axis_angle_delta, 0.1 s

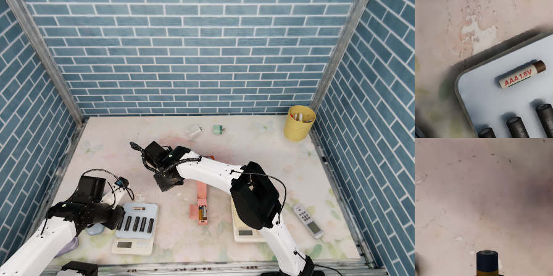R 333 87 91, 35 15 -92, 53 -84 6, 13. L 219 252 86, 43 -18 -88, -47 -88 -6, 29. Camera -143 -31 866, 66 -2 -75, -3 -100 1

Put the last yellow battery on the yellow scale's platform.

right position: -0.5 -1.6 3.8; rotation: 0.75 -0.52 -0.42 7.7; gripper: 0.0
left position: 3.1 -1.0 0.6; rotation: 0.03 -0.11 -0.99 8.0; gripper: 3.0
